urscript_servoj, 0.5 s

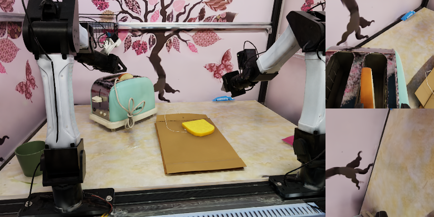R joints 5 98 55 15 -7 77, 485 -242 148, 86 19 -46, -41 -27 -87, 0. L joints 2 100 80 -14 44 23, 478 205 244, 62 -67 -41, -73 -69 3, 34. Camera -436 137 399, 93 -11 -34, -11 -99 0
servoj([0.0853, 1.7156, 0.9575, 0.2670, -0.1190, 1.3450]) # right
rq_move(255) # right
servoj([0.0384, 1.7406, 1.3895, -0.2530, 0.7765, 0.4020]) # left
rq_move(160) # left

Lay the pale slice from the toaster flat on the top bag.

servoj([-0.0169, 1.8377, 1.3511, -0.0640, 0.6388, 0.3150]) # left
rq_move(157) # left
